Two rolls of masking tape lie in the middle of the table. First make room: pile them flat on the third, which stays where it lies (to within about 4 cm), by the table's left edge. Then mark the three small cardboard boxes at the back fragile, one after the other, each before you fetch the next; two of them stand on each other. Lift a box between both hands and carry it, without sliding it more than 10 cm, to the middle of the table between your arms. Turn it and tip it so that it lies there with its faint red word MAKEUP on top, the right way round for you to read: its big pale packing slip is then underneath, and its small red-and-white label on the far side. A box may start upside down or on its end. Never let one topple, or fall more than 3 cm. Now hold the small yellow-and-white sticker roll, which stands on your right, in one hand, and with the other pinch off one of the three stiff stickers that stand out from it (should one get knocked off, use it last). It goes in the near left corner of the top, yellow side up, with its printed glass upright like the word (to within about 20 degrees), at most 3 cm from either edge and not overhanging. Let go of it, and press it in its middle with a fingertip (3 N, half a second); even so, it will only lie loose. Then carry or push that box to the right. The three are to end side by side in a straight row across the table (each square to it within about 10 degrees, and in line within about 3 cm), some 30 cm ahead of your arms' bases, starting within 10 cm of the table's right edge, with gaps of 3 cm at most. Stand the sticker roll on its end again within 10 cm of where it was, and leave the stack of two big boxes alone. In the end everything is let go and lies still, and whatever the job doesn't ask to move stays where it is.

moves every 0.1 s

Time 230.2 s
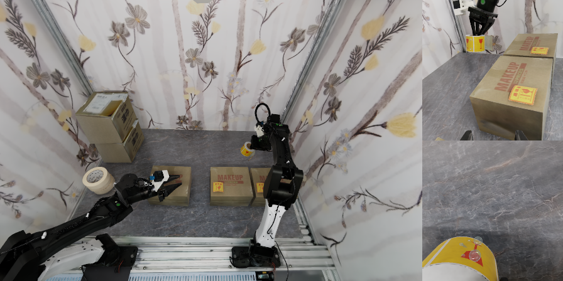C548 R562673395477590537597523504019 L474659337589513543541514410031

R465467489505508510490 L505493502
R467466489506509509490 L505493501502501498500
R467469487506511508490 L505492501502501498500
R462471482504512508490 L505493502502501498500
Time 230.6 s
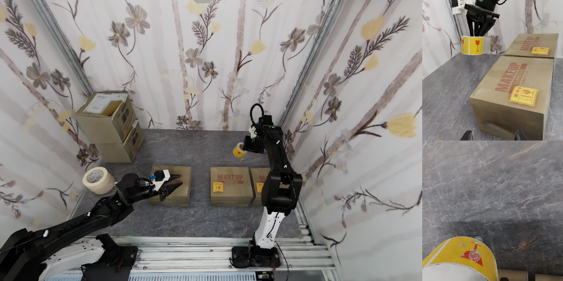C548 R551671389475589537595529495019 L474659337589513543541514410031

R471471488505509506490 L505493501
R472470489506508504490 L505494501
R473473487505508503490 L505494501
R468476480503508503490 L505493501
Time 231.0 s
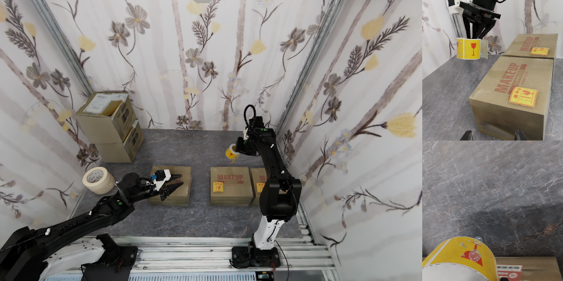C548 R541668384475589537594532488019 L475659337590513543541514410031

R474476486505506503490 L505493501
R475475485505506503490 L505493501
R475476484504506503490 L505493501
R470476480503506503490 L505494502
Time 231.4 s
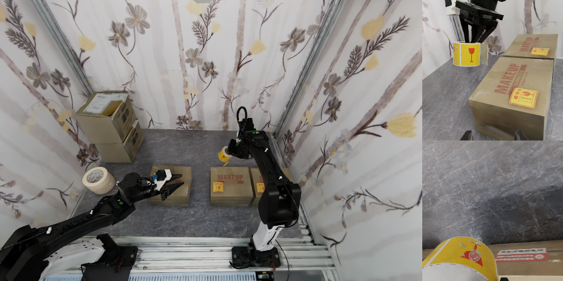C548 R531667379476590537593532484019 L476659338590513543541514410031

R475477484504504503490 L504493501
R476478482503504503490 L504494501
R476479479502505503490 L505494501
R473480476501505502490 L505494501
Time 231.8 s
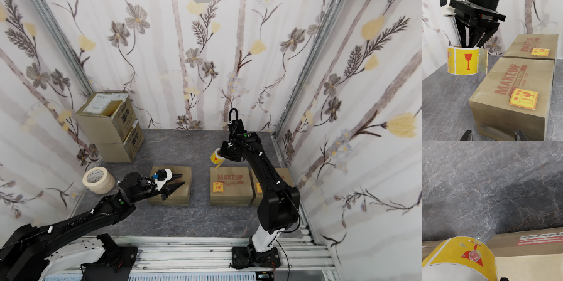C548 R521665373475590536593533482019 L476659338590513543541514410031

R466479471501504503490 L506494502
R469479472501504503490 L505494502
R478480477501505502490 L505493502
R483482481501505502490 L505493501
